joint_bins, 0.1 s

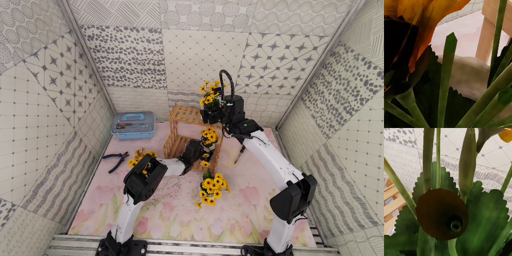R joints 28 109 113 -24 0 -1, 516 -42 353, 83 42 -37, 46 -89 0, 90. L joints -36 127 75 30 0 1, 486 -51 87, 75 -55 -37, -59 -81 0, 87. Camera -59 39 857, 67 0 -75, 4 -100 3

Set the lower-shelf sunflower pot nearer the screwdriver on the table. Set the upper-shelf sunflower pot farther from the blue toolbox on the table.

129 117 115 130 129 129 189 128 123 120 131 128 128 188
